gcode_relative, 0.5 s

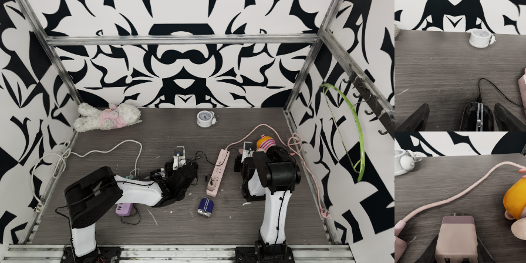R 427 -288 18, 93 -4 -36, -4 -100 0, 40. L 351 -9 91, 93 -6 -37, -4 -100 6, 76. Camera -132 -67 891, 63 0 -78, 0 -100 0

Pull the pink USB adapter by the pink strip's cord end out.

T1 G91 G1 X0.5 Y-1.0 Z0.5 A0.1 B-0.1 C-0.2 S58.9
T2 G91 G1 X-0.1 Y0.6 Z-0.4 A0.2 B-0.2 C0.1 S76.6
